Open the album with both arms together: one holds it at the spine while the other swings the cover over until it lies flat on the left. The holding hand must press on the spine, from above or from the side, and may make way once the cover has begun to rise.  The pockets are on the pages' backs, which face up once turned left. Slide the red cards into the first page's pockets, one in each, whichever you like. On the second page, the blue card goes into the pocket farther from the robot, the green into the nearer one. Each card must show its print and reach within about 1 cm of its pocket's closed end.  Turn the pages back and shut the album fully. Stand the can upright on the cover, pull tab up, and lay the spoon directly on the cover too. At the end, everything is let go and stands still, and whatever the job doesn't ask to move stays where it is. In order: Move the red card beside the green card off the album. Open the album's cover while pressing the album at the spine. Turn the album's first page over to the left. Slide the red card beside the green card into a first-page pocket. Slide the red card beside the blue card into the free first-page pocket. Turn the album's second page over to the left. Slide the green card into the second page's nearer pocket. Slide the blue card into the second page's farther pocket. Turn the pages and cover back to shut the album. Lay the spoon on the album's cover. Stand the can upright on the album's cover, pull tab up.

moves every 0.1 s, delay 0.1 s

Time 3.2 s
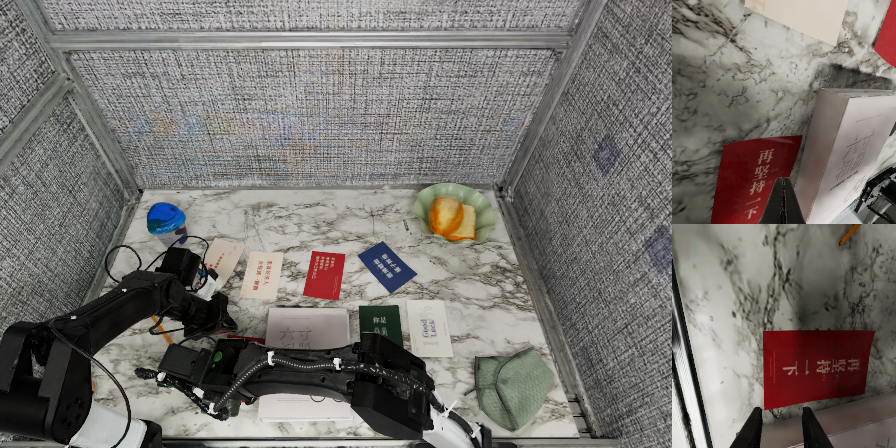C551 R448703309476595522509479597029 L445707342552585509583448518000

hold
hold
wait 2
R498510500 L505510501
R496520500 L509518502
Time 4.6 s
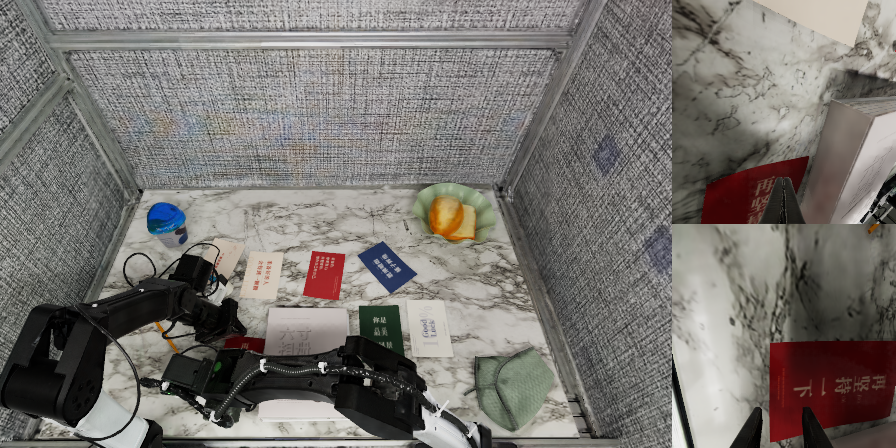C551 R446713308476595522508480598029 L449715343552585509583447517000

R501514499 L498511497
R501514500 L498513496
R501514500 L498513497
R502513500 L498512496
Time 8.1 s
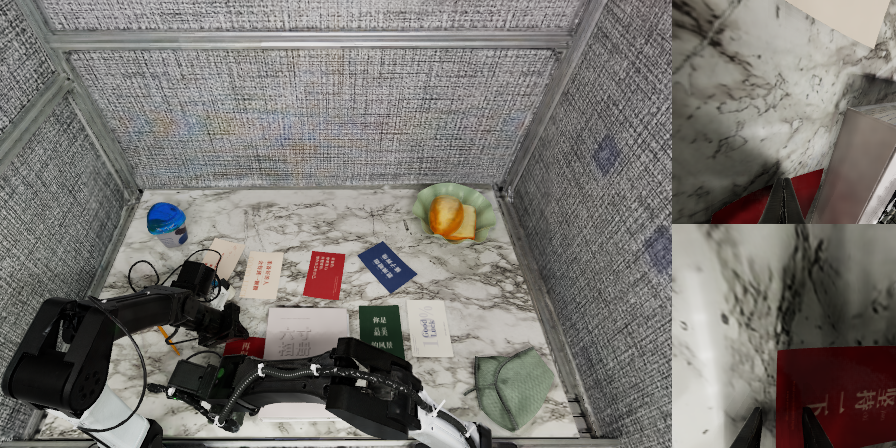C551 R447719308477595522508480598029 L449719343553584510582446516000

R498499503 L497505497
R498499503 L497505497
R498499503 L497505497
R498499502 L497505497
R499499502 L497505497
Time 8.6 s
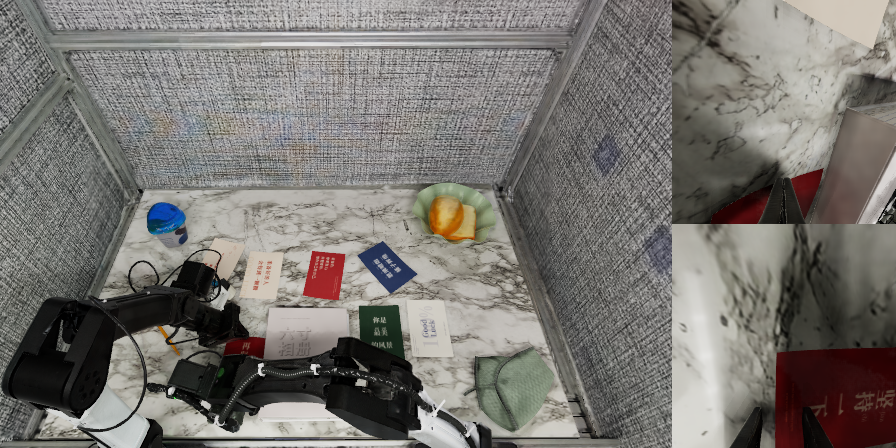C551 R447719308476595522508480598029 L449719343554584510582446516000

L497505497
L497505497
L497505497
L497505497
L497505497
L497505497
R499501500 L497505497
R499503500 L497505497
R500502500 L497505497
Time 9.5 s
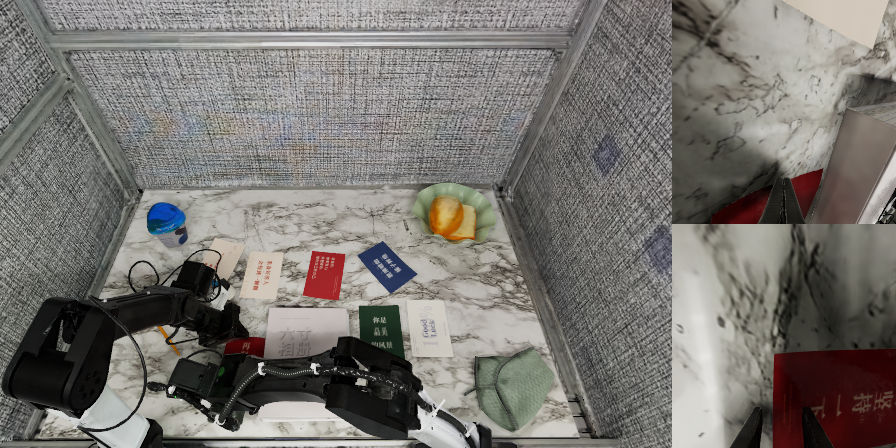C551 R446719308476595522508479598029 L450719343554584510582445516000

R500502500 L497505497
R501502500 L497505497
R501502500 L497505497
R501502500 L497505497
R501502500 L497505497
R501502500 L497505497
R501502500 L497505497
R501502500 L497505497
R501502499 L497505497
R501502499 L497505497
R501502500 L497505497
R501502500 L497505497
R501502501 L497506497
R502502503 L497507497
R502502505 L497507497
R502502506 L496507496499500503500
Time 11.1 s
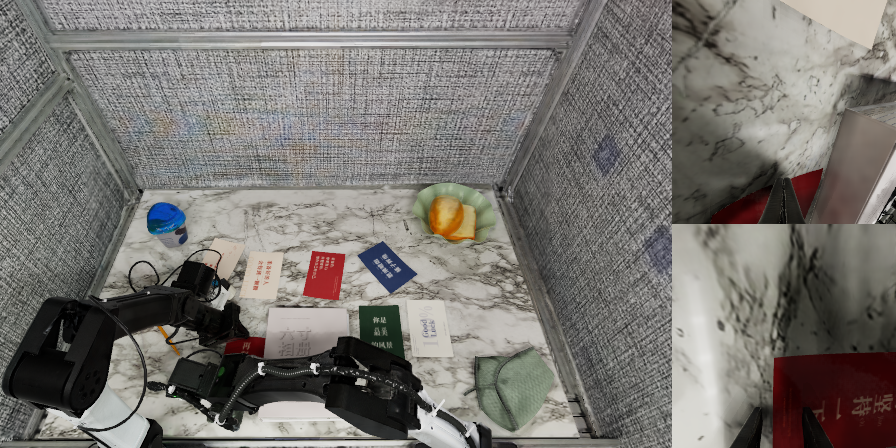C551 R446719309475594522508480598029 L450719343554584510582445516000

R503502507 L496507496499500503500
R503502507 L496507496499500503500
R503502507 L495507496498500504500
R504502507 L495507496498500504500
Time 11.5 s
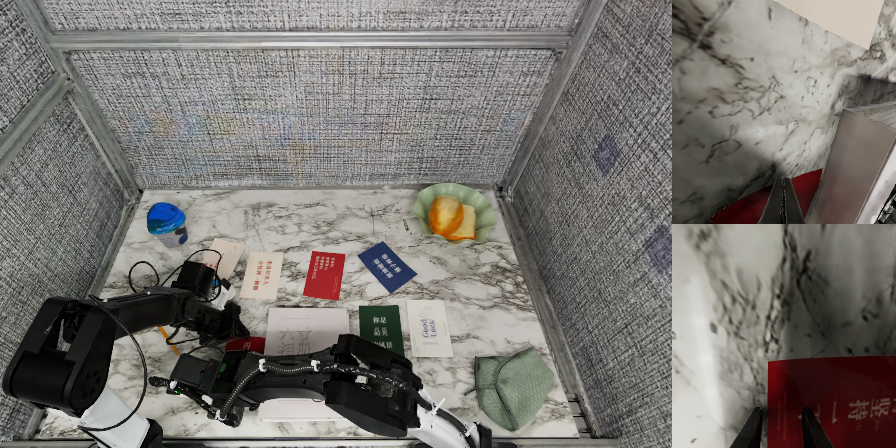C551 R446719310474594521508481598029 L450719343555583510582444516000

R504501507 L495507496498500504500
R504501507 L495507496498500504500
R504500507 L495507496498500504500
R504500507 L495507496498500504500
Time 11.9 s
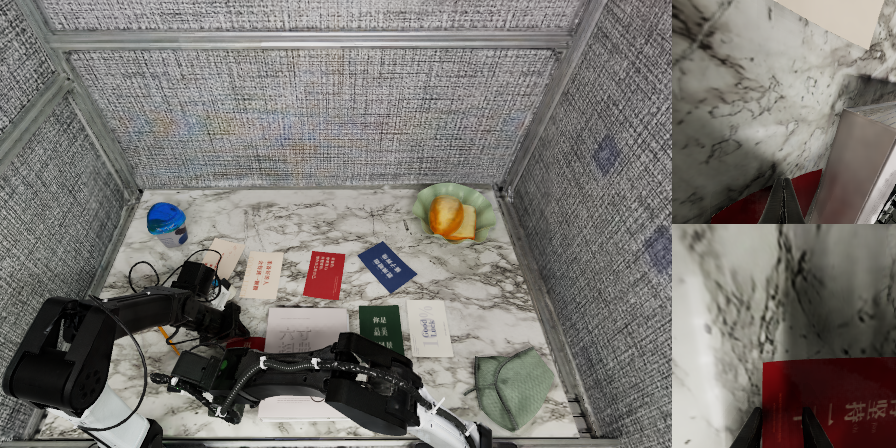C551 R446719311474594520508481598029 L450719343555583510582444516000

R504500508 L495507496498500504500
R504499508 L495507496498500504500
R504499508501502498500 L495507496498500504500
R505499509502502498500 L495507496498500504500
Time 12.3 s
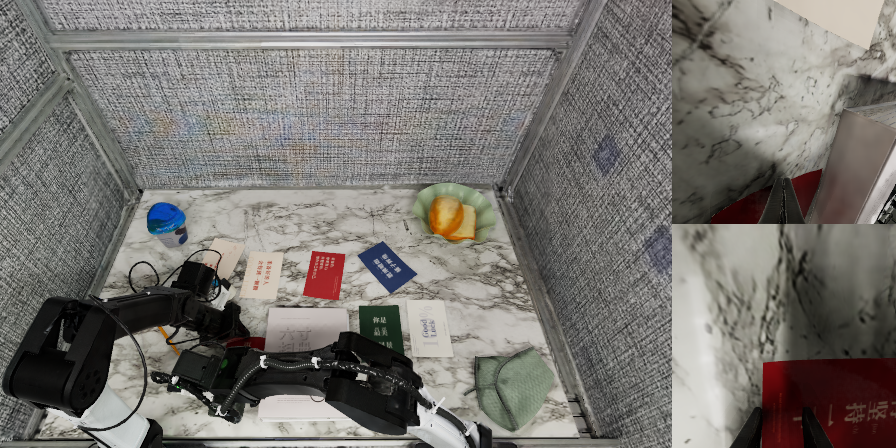C551 R446719311474595520507482598029 L450719343555583510582444516000

R505498509502502498500 L495507496498500504500
R505498510502502498500 L495507496498500504500
R505497510502502498500 L495507496498500504500
R505497510502502498500 L495507496498500504500
R505496511502502498500 L495507496498500504500
R505496512502502498500 L495507496498500504500
R505494512502502498500 L495507496498500504500
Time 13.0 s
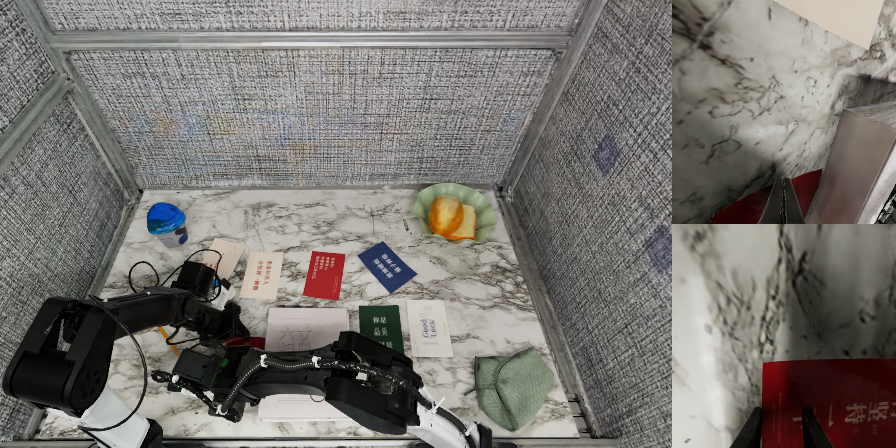C551 R446719311474595519507483598029 L450719343555583510582444515000

R505493512503502498500 L495507496498500504500
R505491513506502497500 L494507495498500504500
R505488513509502497500 L494507495498499504500
R504486514513502497500 L494506495498499504500
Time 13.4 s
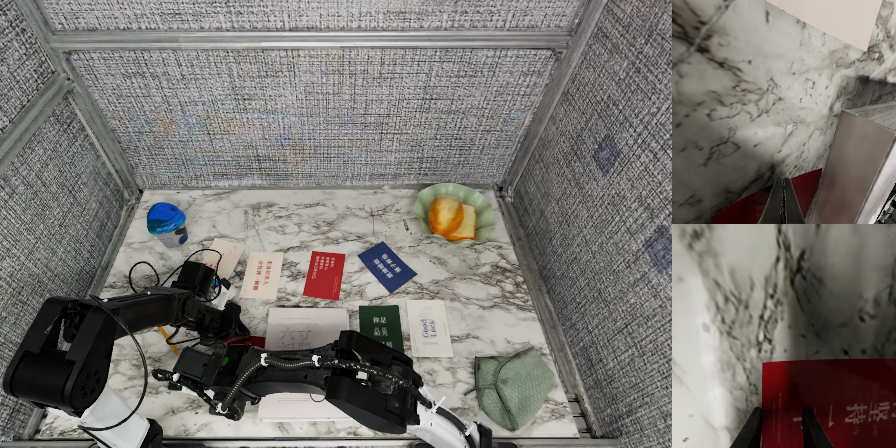C551 R446719311474595518507483598029 L450719344555583511581444515000

R504483515516502497500 L494506494497499504500
R503480515520502497500 L494506493497500505500
R502477516522502498500 L494506493497500505500
R502474518523503497500 L494505493497500505500
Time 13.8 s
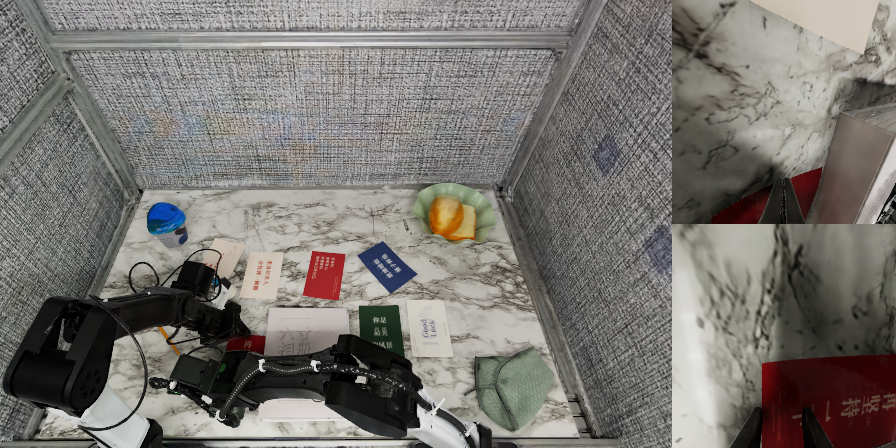C551 R446718311477593527506474596029 L450719344555583512581444515000

R503472519524504496500 L494505494497500504500
R503470521525505495500 L494504494497500504500
R502468523527506495500 L494504494497500504500
R502467525530506496500 L494504494497500504500
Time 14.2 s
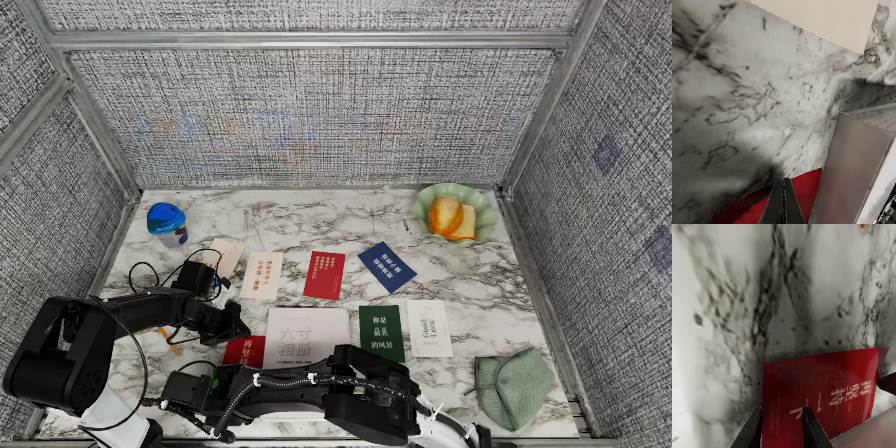C551 R447716311480589541503459591029 L450719344555583512581444515000

R503465526532506497500 L494503494497500504500
R504462528533506499500 L494503494497500504500
R504460530533506500500 L494503493497500504500
R504460532533505500500 L494502493497500504500
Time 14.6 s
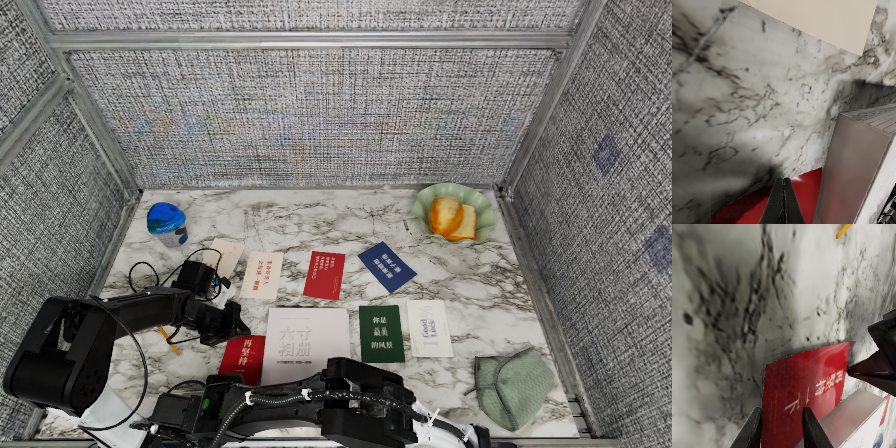C551 R446712312483580558501441581029 L450719345555583512581444514000

R504461530532505500500 L494502493497500504500
R504463524529504500500 L495502492496500504500
R502465518527503500500 L495502492496500504500
R501471514522502500488 L495502491496500504500
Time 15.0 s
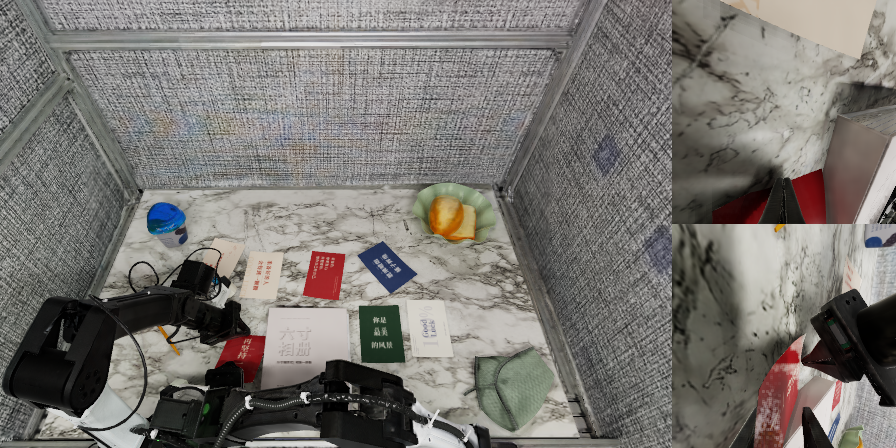C551 R447706320486564576502423564029 L450719345555583513582444514000

R500476510518502501488 L495501491496500503500
R499483505511502502484 L495501491496500503500
R499489501506502502490 L496501491496500503500
R499492498502501502489 L495490490496500503500
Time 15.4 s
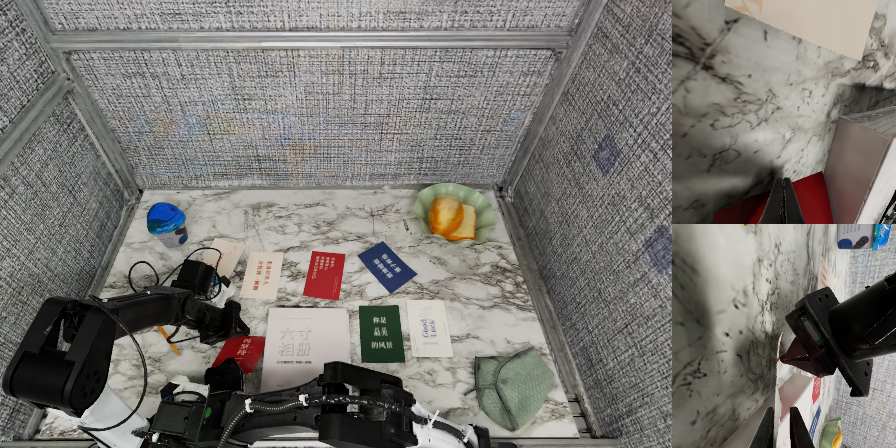C551 R448704322487555583501417555008 L449719345553584513582445515000

R498493497500501503500 L497477492497500501500
R499490499501502503500 L492466492497500500500
R500488502502502503500 L492458496
R501487504503503503500 L494456503503502496500
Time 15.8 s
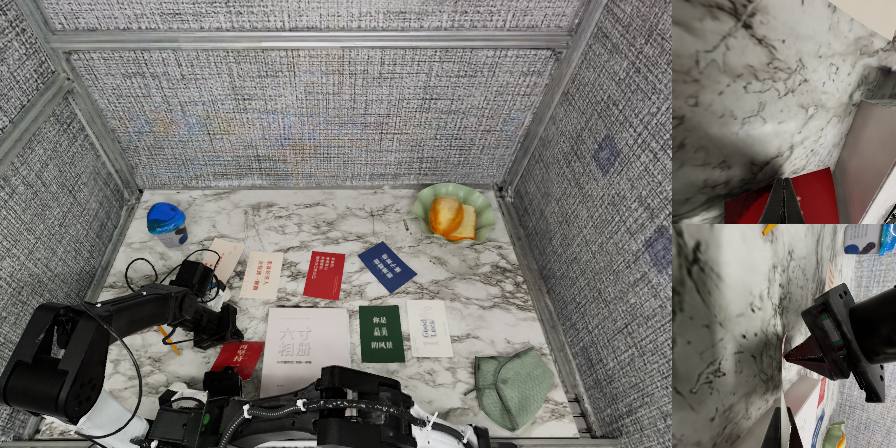C551 R447706319485556581500418557001 L446718340548588507586452519000

R501485504504503502500 L494459511506502495500
R500484503504502502500 L495462516508502494500
R500483503505502502500 L495466518508501493500
R500482503505502502500 L498468519509501493500
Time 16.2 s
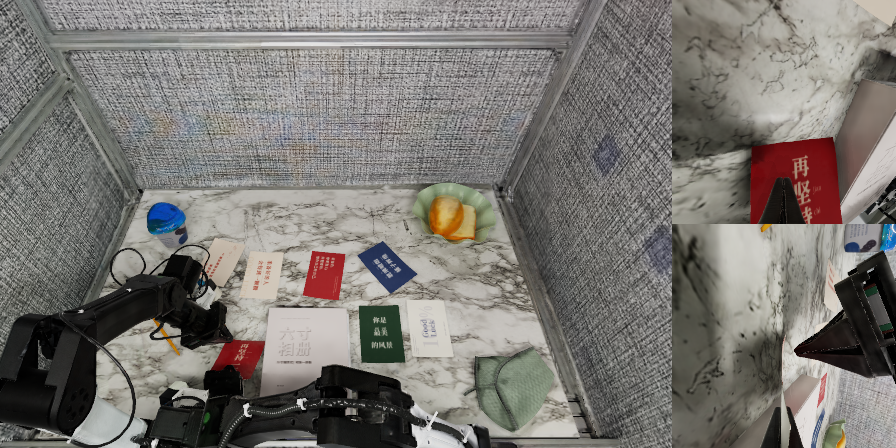C551 R447706320486556581500418557001 L442712338546589502587455522000

R500474503507502502500 L497467521510502493500
R500467502508502502500 L495465523511502493500
R499468502508502502500 L497468523511501492500
R498469502507502503500 L502472521511502492500
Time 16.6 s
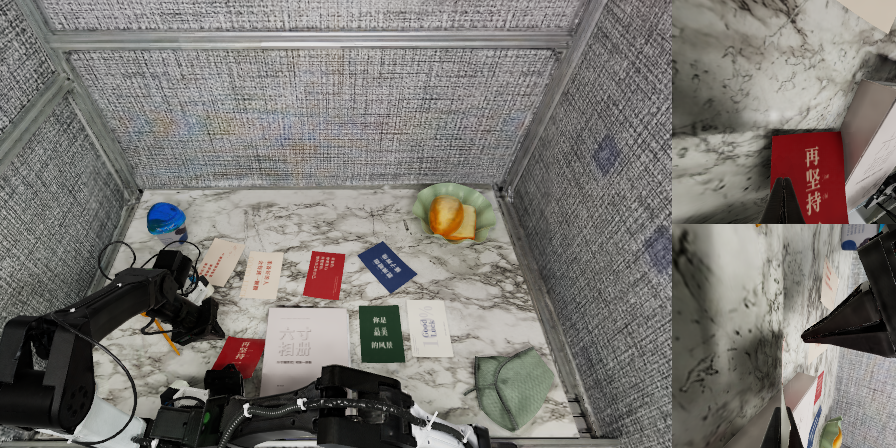C551 R448705320487555583500417555001 L437709339546589502587455522000

R498472502506502503500 L507476518510502492500
R499475502505501503500 L509476518510502492500
R498476502504501504500 L509476520511501492500
R498477502504501504500 L509476521511500492500
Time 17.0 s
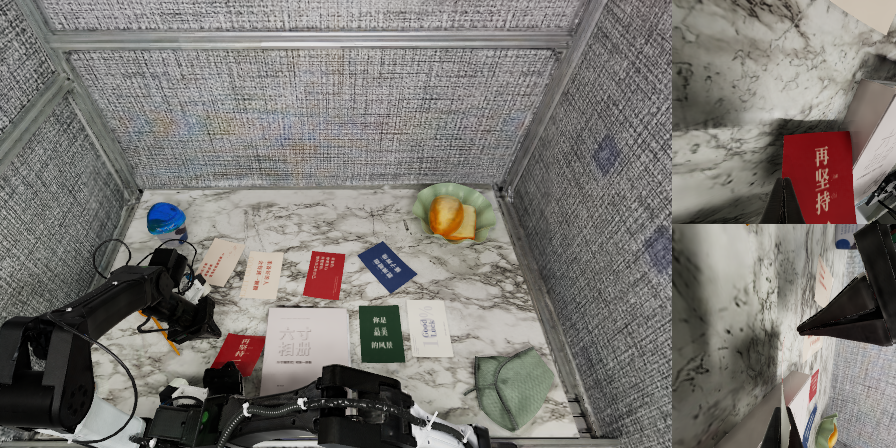C551 R448703321488553584500416554001 L437708338546589501587455521000

R498477501504501504500 L508479519510500493500
R498479501503501503500 L507484514508500494500
R499483500502500503500 L505491509505500496500
R499487499 L503496504503500498500
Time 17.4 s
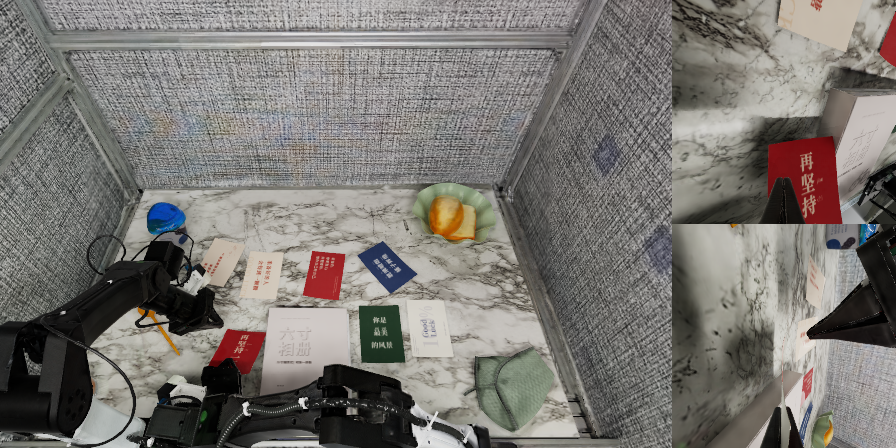C551 R447700322488550586501414551001 L438703343550586507584449517000

R500494498 L501499502
R500501498
R500506499
R501507499 L499502499
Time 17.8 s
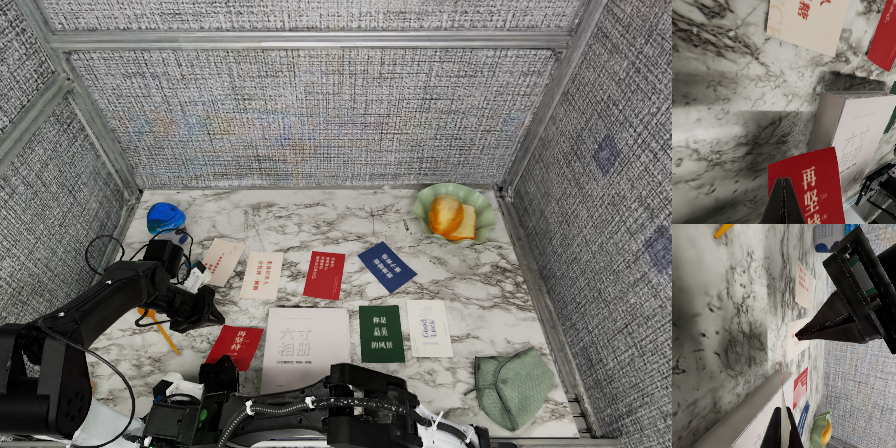C551 R447696321487549586504413550001 L439702344552585509584447516000

R501507500 L499502498
R501506500 L499502498
R500506500 L499502498
R500505500 L499502498
R499504500 L499502498
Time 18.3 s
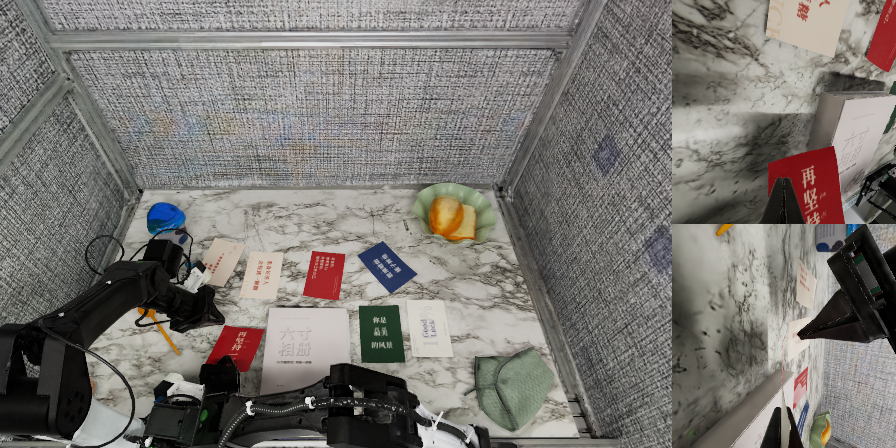C551 R447696321487549586503413550001 L439702344552585509584447516000

R500504500 L499502498
R499503500 L499502498
R499503500 L499502498
R503490499 L499502498
R507478498 L499501499
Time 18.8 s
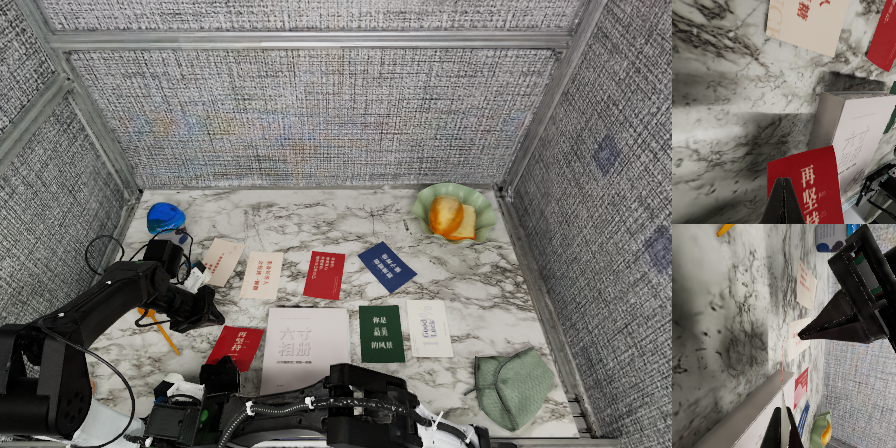C551 R447697321487549586503413550001 L439702344552585509584447516000

R528464493 L500501499
R547449488
R567453482500500501500
R574465479
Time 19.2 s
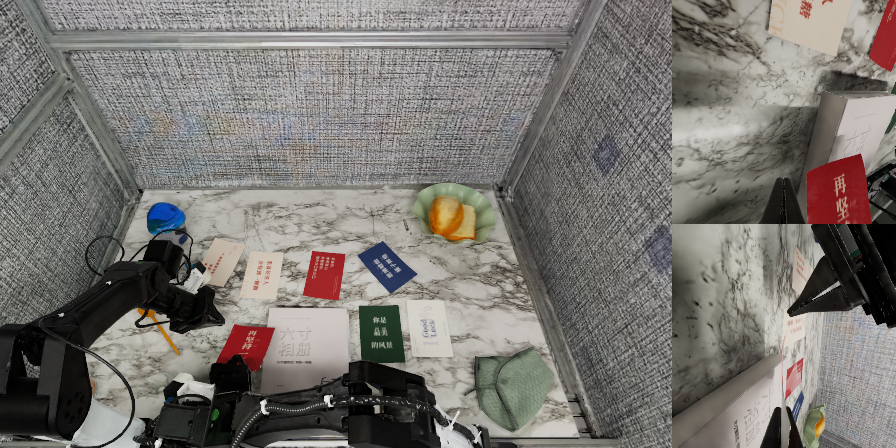C551 R456689319487550586501414550001 L439703344551585509584448516000

R579487478501500500500
R580500480
R580503482502500499500 L504500495500502498500
R579500485503500501500 L507500490500503496500
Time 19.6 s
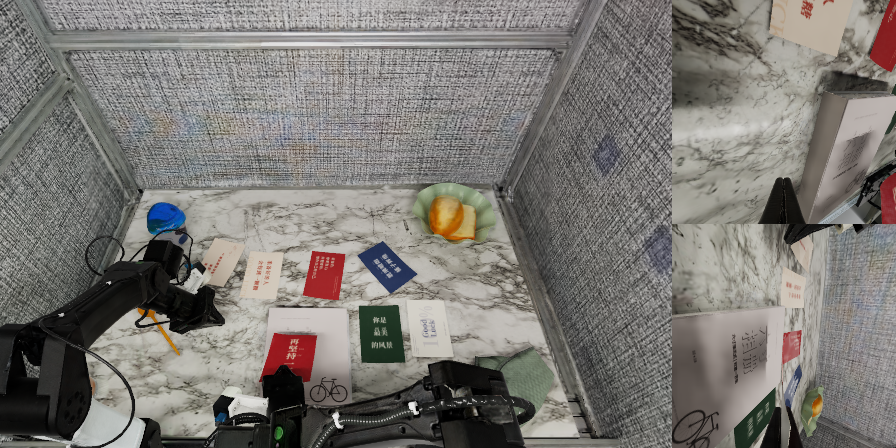C551 R482686312485551585498414551001 L439703343551585509584448517000

R580500487503500502500 L514499482500506492500
R580502489503500502500 L520497476501509489500
R579512492503500502500 L525496473502511486500
R578520494503500501500 L527495471503512485500
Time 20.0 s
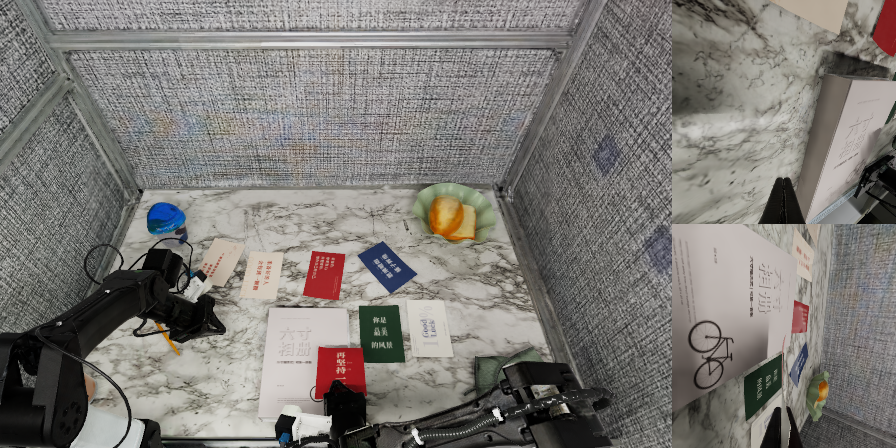C551 R506688306481551584498414552001 L441704337555583506582444515000

R563530497504501500500 L526494475503511485500
R548535500504502500500 L524493479503510486500
R529535502503503501500 L520493486503509488500
R517534502502503503500 L517494489503508490500
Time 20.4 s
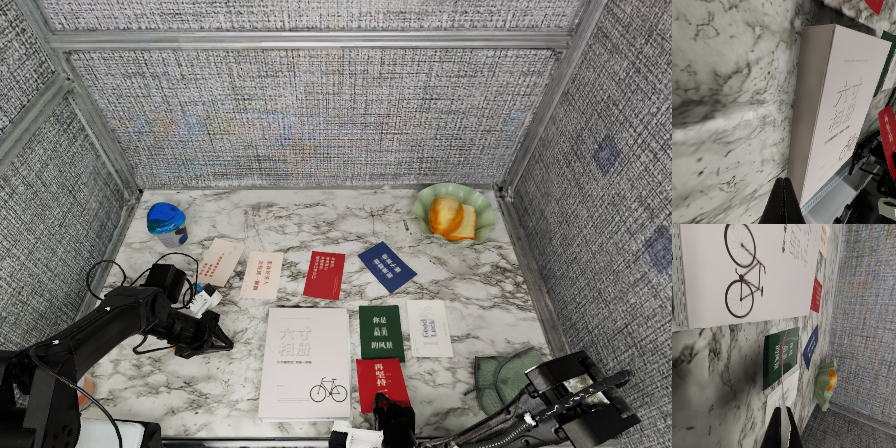C551 R525699304480550584494413550001 L447703329564576502576436508000

R506526501500503504500 L512495494503506493500
R500519500499502505500 L509495497502504495500
R498512500499501505500 L507495499502503496500
R499508501500501503500 L506496499502503496500
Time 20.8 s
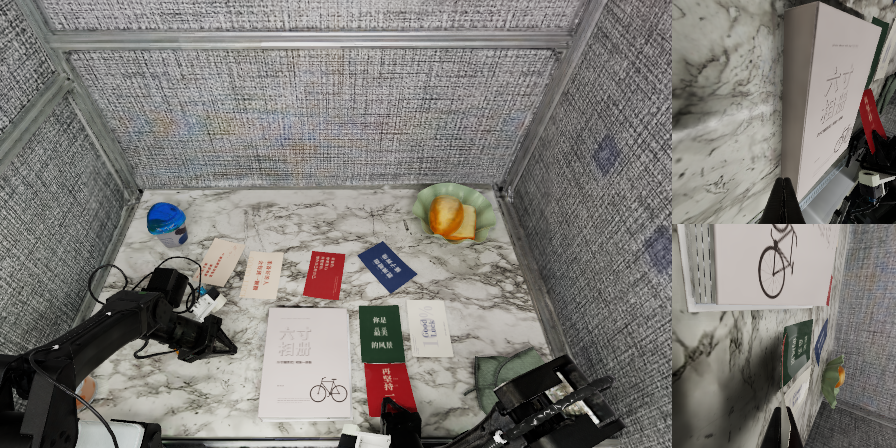C551 R528707304480549585496413549001 L449703327567574501574433505000

R501505505 L506496499501503496500
R502503509 L506497499501503496500
R503503511 L505498499501502497500
R502502511 L504499500
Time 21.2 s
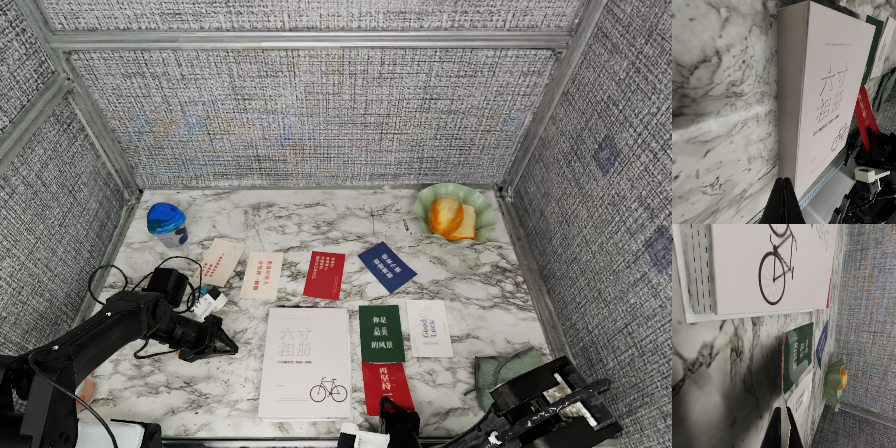C551 R528709306479547586499412548001 L450702327569572501572431503000

R501502507 L502500500
R500502503
R500502500
R501502500
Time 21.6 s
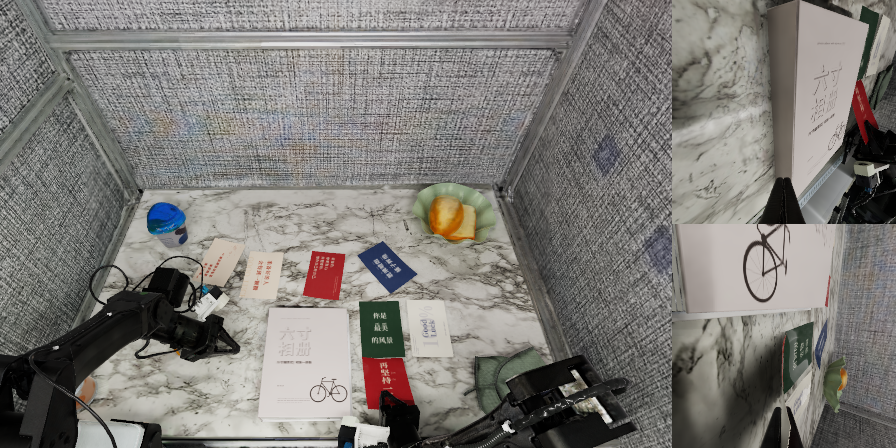C551 R528709308479547586499412548001 L450702327570571501571430502000

R502502500
R502502500
R503502500
R503502500
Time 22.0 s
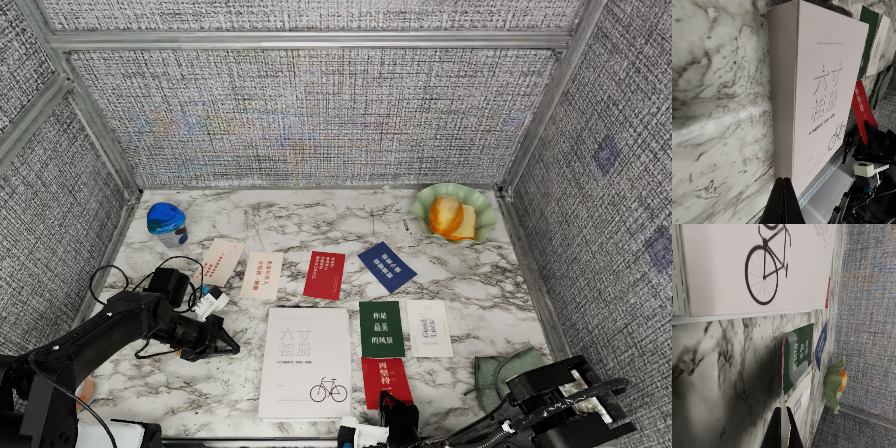C551 R527709308479547586498412548001 L450702327570571501571430502000

R503502500
R503502500
R503502500
R503502500
R502502500
R502498501498501499514
R502493502497501499512
R501494502493500499522
R499495501490498499513
R497501500486497498522
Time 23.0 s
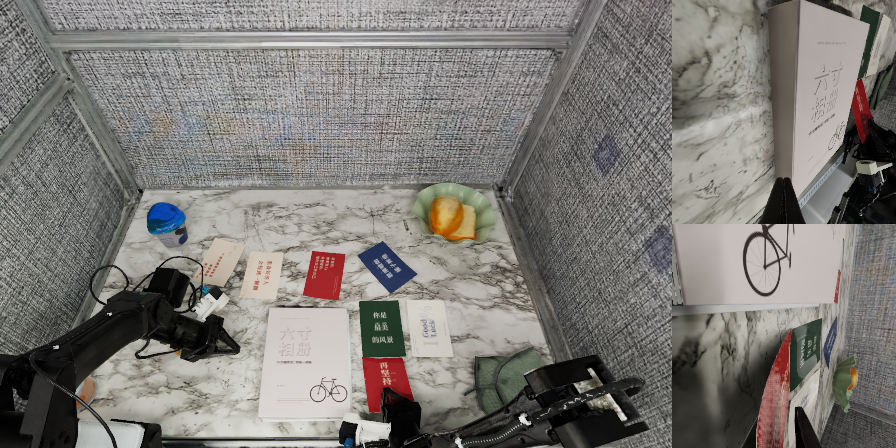C551 R529709308481554582501417556022 L450702327570571501571430502000

R497506499483496497515
R496511497481497495520
R494513495480497495512
R491512492480497495513
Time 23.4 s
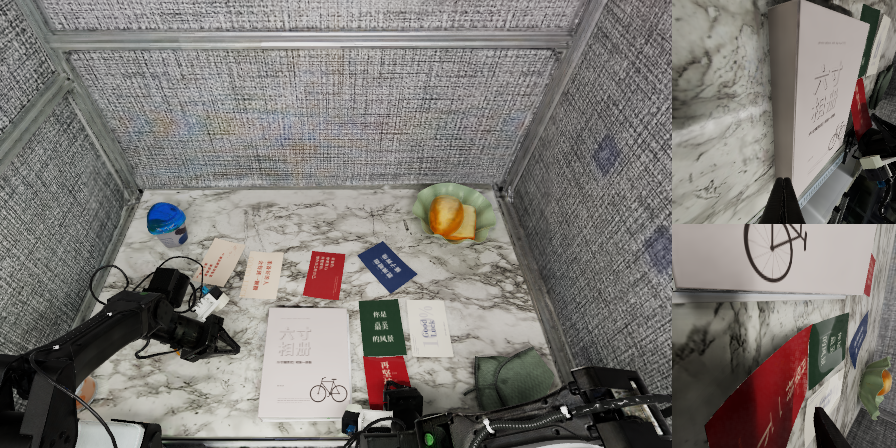C551 R531712308485570569500430571048 L450702327570571501571430502000

R487509490479498497507
R483503488479499497500
R484501486479500497500
R487501484478499496500
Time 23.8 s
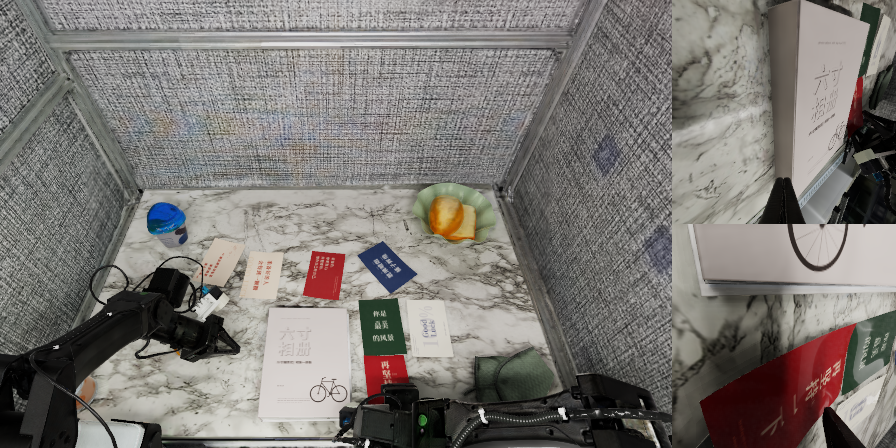C551 R531716306491585552499448585058 L450702327570571501571430502000

R491503484478499494500
R493500485479499495490
R494498486481498494490
R494497487485497497492
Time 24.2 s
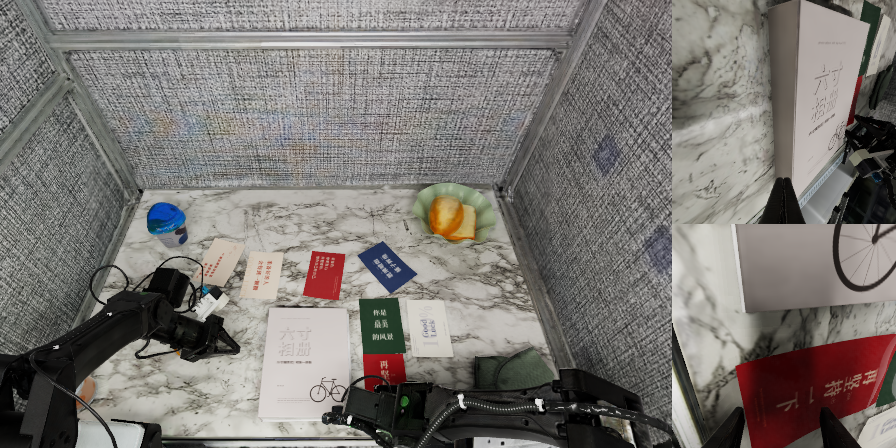C551 R530718302498595531500469595051 L450702327570571501571430502000

R493497488488497498500
R494485490490497499493
R494473494491497500494
R490464506493509503492
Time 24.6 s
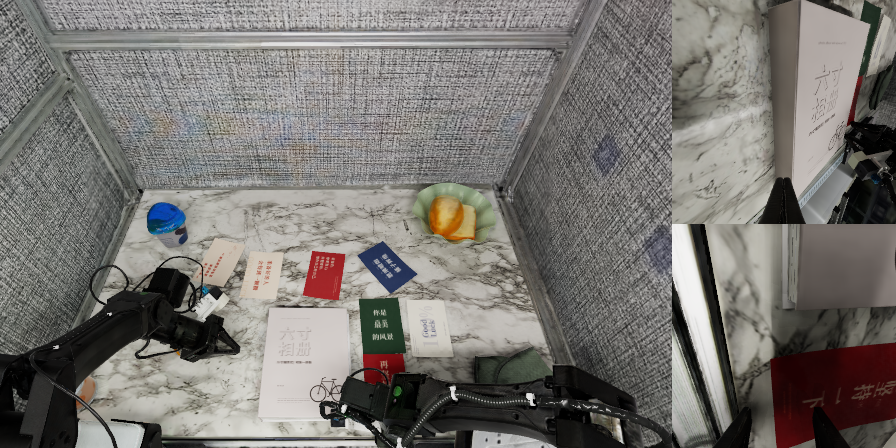C551 R530717297501599516499484599042 L450702327570571501571430502000

R489463515495519504495
R488465524495533505490
R487468528493542505492
R486473531492548506488
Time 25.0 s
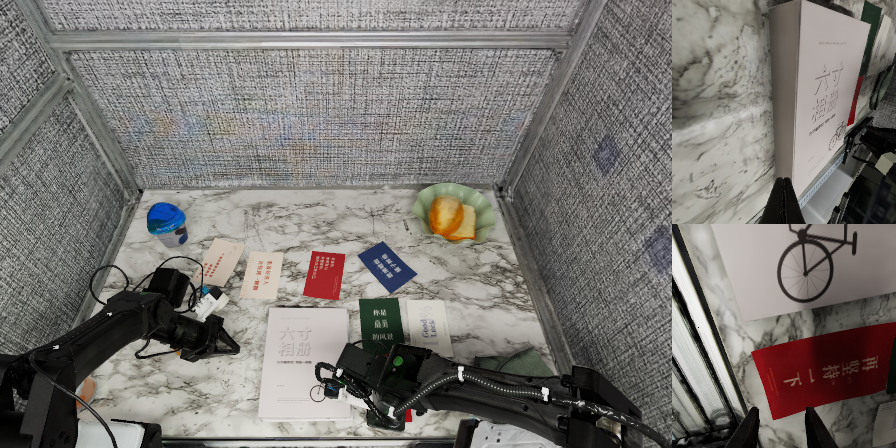C551 R526706302498600509522492597031 L450702327570571501571430502000

R485476532492550506492
R484480532493551507489
R483482532493552507493
R482484533493553507491
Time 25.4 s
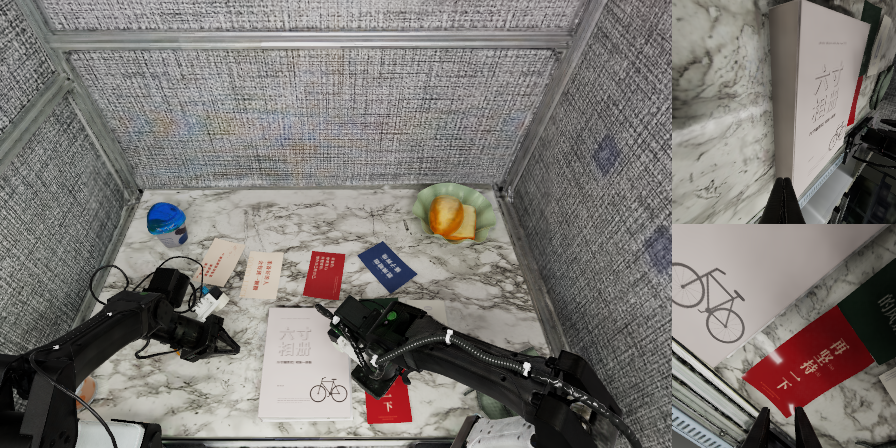C551 R522700313494600502568503573017 L450702327570571501571430502000

R481485534493554508494
R482488532494549507495
R484490529495544506500
R486492524497534505495
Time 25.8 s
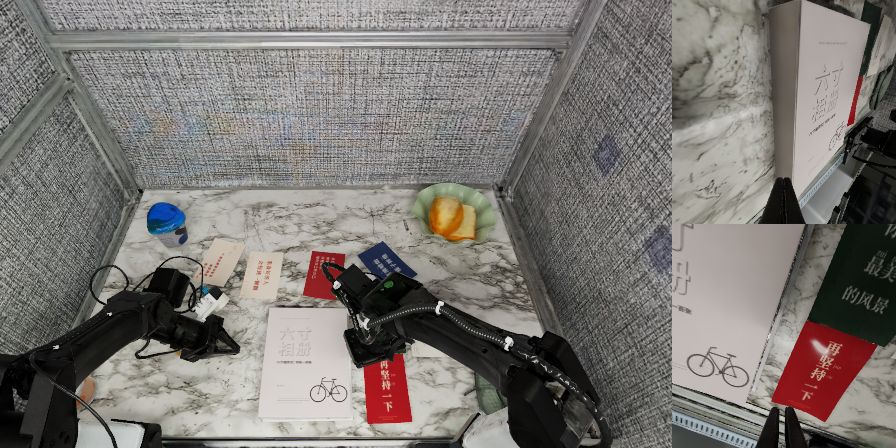C551 R517697322487599497595513529004 L450702327570571501571430502000

R487493521498526504500
R490494516501516502500
R491495513502509501500
R493496511503504501500
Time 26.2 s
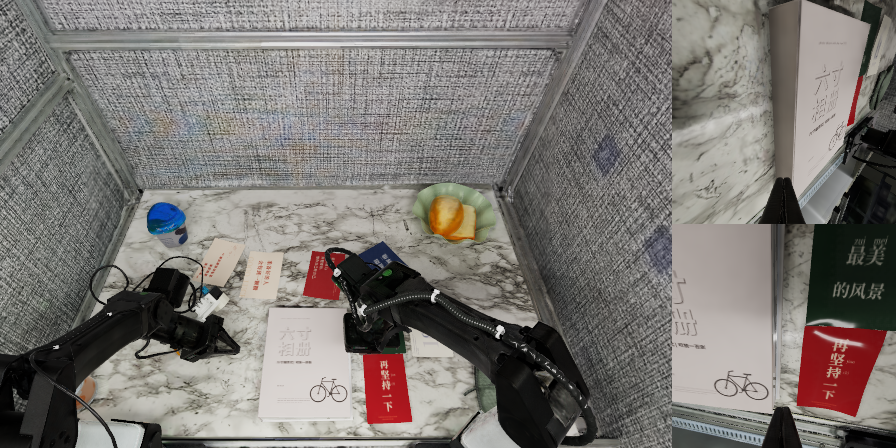C551 R515696325484599495599516503000 L450702327570571501571430502000

R494496511504502501500
R494496512504501500500
R495496512505501500500
R496496510504500500500
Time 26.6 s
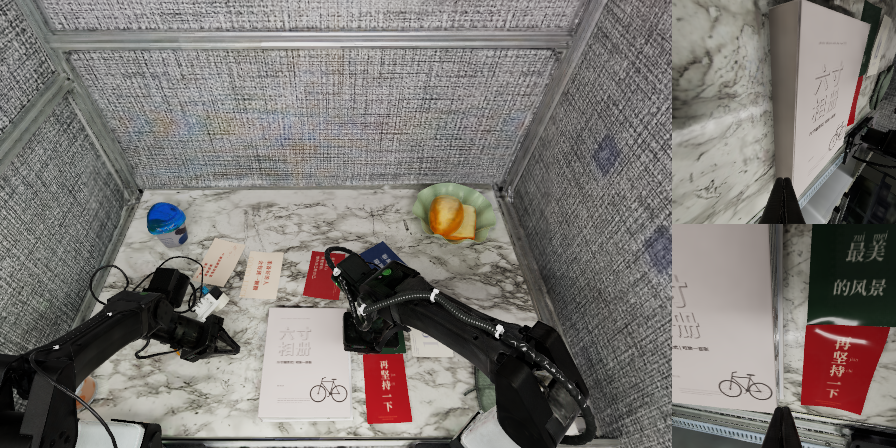C551 R514695325483598495598517501000 L450702327570571501571430502000

R498498507503500500500
R499499505
R500500503
hold
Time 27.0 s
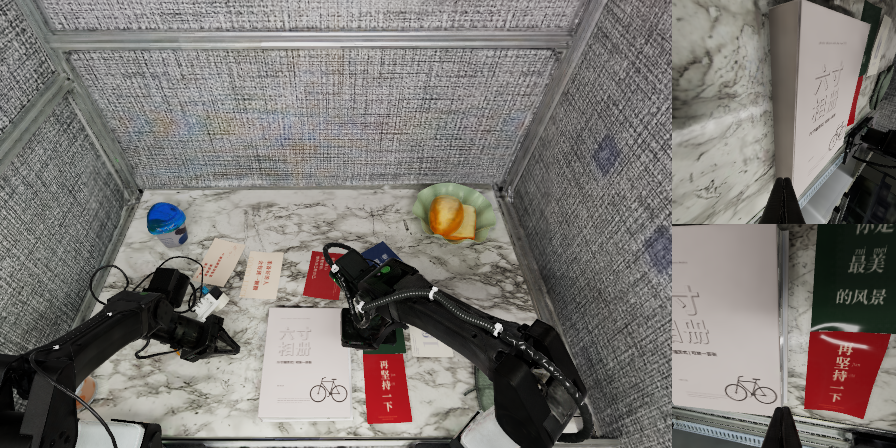C551 R514695327482598498598518500000 L450702327570571501571430502000

hold
hold
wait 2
R499515501500498500500 L505510499
R499530503 L511521499500498500500
